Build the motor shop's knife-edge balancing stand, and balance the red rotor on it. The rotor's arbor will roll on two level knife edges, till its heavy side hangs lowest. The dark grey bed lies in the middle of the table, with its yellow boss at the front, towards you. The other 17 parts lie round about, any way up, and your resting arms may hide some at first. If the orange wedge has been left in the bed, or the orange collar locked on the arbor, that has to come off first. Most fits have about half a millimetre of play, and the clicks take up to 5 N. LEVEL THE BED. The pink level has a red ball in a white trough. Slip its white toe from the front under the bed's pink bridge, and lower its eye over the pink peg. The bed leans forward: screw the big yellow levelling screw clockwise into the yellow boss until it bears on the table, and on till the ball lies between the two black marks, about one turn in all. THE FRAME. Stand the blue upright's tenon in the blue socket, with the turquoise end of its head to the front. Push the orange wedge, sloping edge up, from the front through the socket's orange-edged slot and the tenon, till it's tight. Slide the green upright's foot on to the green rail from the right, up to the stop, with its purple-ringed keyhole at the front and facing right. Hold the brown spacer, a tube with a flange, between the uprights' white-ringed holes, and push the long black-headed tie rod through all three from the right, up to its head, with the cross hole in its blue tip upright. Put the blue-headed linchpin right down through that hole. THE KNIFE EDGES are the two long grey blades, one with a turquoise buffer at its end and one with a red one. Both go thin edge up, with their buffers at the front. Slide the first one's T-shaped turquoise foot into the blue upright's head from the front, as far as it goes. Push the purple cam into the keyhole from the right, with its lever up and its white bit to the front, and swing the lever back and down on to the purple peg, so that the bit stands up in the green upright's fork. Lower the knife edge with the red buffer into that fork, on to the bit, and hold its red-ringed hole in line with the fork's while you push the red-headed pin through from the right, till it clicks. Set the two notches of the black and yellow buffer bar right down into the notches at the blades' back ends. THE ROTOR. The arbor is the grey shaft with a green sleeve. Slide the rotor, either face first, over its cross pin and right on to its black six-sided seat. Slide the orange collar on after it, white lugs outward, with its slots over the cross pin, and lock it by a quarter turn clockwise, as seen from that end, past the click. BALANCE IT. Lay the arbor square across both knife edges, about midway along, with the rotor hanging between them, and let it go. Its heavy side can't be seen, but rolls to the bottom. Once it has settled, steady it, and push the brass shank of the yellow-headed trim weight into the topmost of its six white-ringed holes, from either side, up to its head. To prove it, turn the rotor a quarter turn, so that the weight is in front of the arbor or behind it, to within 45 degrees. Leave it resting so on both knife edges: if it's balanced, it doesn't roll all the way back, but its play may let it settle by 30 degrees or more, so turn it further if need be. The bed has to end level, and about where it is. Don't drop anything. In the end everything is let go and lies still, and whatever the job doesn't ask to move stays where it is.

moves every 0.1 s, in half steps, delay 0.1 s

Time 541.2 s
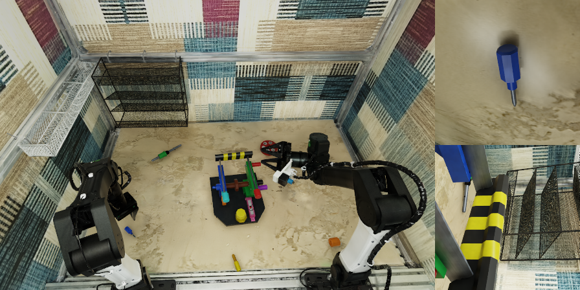C549 R539673387404512526490401511059 L420697334504598480572511568051

hold
L495512504501496496500
L490522507500492493500
L482542514502486484500
L478560524506484477500
L481562526508486479500
L488554526510490483500
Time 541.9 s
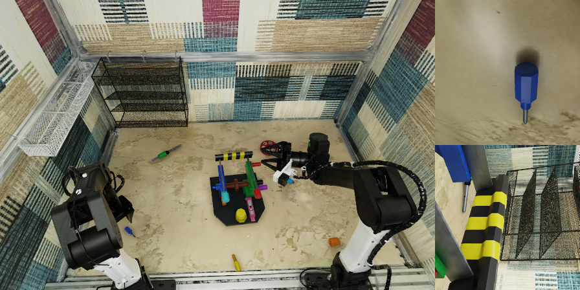C549 R539673387404512526490401511059 L417702333512597478566509575051

L496540529513498489500
L501532526513500492500
L505534521511502495500
L507538517508502496500
L507540515506502495500
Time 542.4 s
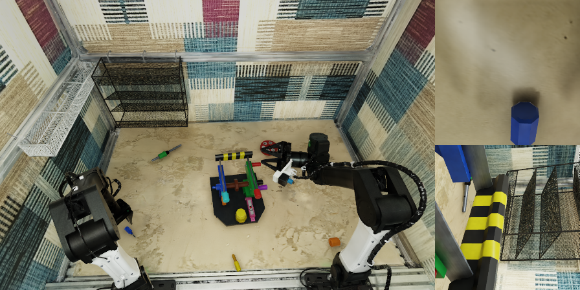C549 R539673387404512526490401511059 L415709334517597482563504577051

L508538513505502496500
L508534513505502496500
L509530511505502496500
L509524511504502495500
L509520511504502495500
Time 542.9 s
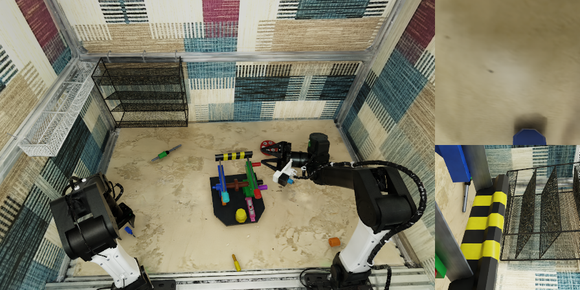C549 R539673387404512526490401511059 L416714333517597482563503578051

L508516513504502495500
L509514511504502495500
L509512511504502495500
L507512510504502495500
L507510510504502495500
